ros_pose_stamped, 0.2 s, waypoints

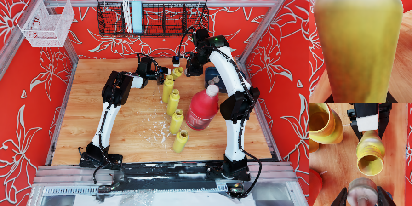R 437 -94 210, 25 26 -93, 97 -1 26, 42. L 499 -24 86, 15 -98 -15, -91 -8 -42, 49. Camera -165 44 871, 51 3 -86, 8 -100 1
right_pose: {position: {x: 0.4367, y: -0.0944, z: 0.2102}, orientation: {x: 0.688, y: 0.703, z: 0.184, w: 0.001}}
right_gripper: {position: 0.0421}
left_pose: {position: {x: 0.4988, y: -0.0242, z: 0.0860}, orientation: {x: 0.456, y: -0.606, z: 0.576, w: 0.307}}
left_gripper: {position: 0.0491}

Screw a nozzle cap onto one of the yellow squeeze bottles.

right_pose: {position: {x: 0.4337, y: -0.0919, z: 0.2395}, orientation: {x: 0.601, y: 0.770, z: 0.213, w: 0.036}}
right_gripper: {position: 0.0377}
left_pose: {position: {x: 0.4988, y: -0.0242, z: 0.0860}, orientation: {x: 0.457, y: -0.605, z: 0.575, w: 0.307}}
left_gripper: {position: 0.0457}
